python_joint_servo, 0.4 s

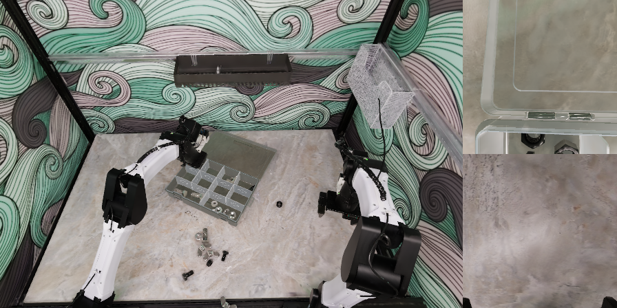R joints -17 89 70 -72 0 -1, 247 -387 118, -1 1 -100, -30 -95 0, 93. L joints -23 144 129 -50 -1 4, 538 67 47, 39 -16 -91, -46 -89 -4, 17. Camera -131 -66 881, 65 0 -76, -2 -100 -2
right.servo_j([-0.305, 1.555, 1.214, -1.253, 0.000, -0.012])
right.gripper.move(0.093)
left.servo_j([-0.404, 2.521, 2.247, -0.874, -0.013, 0.076])
left.gripper.move(0.017)

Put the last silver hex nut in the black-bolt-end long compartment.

left.servo_j([-0.409, 2.466, 2.252, -0.890, -0.018, 0.091])
left.gripper.move(0.019)
